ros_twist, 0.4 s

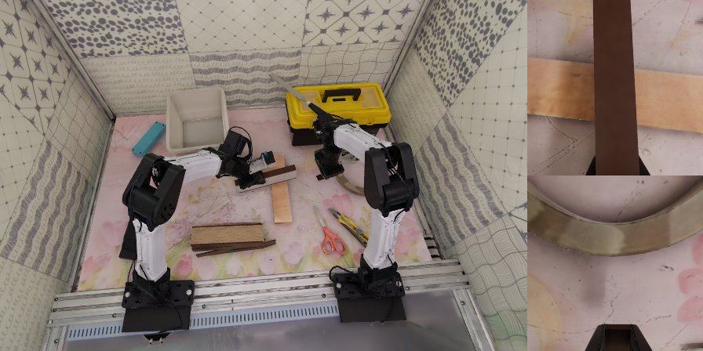R 367 -232 55, 3 -7 -100, -97 -25 -1, 20. L 358 -4 54, 12 -63 -76, -98 -18 0, 22. Camera -158 9 920, 52 -2 -85, -4 -100 0

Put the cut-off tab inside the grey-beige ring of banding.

right_twist: {linear: {x: 0.031, y: -0.137, z: 0.013}, angular: {x: -0.12, y: -0.01, z: 0.15}}
right_gripper: {position: 0.000}
left_twist: {linear: {x: 0.000, y: 0.000, z: 0.000}, angular: {x: 0.00, y: 0.00, z: 0.00}}
left_gripper: {position: 0.000}
